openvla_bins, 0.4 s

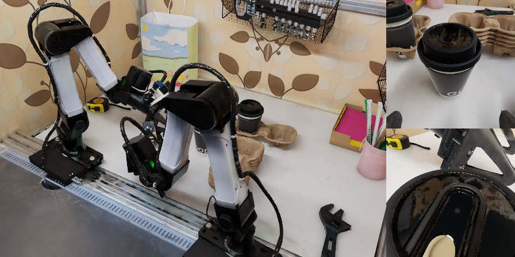R -122 75 1122, -9 -24 97, 99 -7 7, 91. L -52 -22 1213, 87 48 -6, -34 52 -78, 91. Camera 763, 0 -82 -57

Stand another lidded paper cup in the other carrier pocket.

128 128 128 128 128 128 249 128 129 128 128 129 129 255
